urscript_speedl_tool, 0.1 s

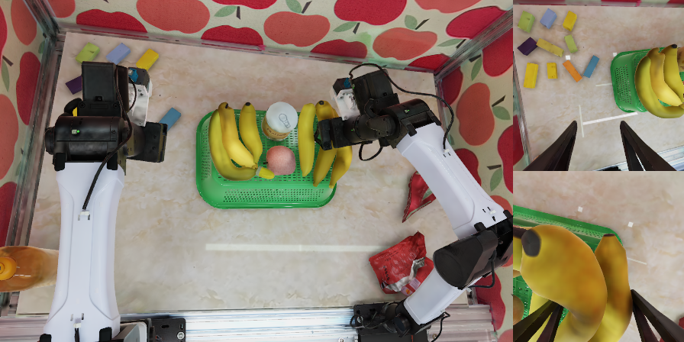R 325 721 304, -13 96 24, 96 6 27, 83. L -93 626 228, 17 91 37, 98 -13 -12, 57. Camera 849, 18 95 27, 98 -19 0

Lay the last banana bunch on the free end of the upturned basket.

speedl(in_tool([0.049, 0.002, -0.173, 0.00, 0.00, 0.00]), a=5) # right
rq_move(17) # right
speedl(in_tool([0.000, 0.000, 0.000, 0.00, 0.00, 0.00]), a=5) # left
rq_move(94) # left
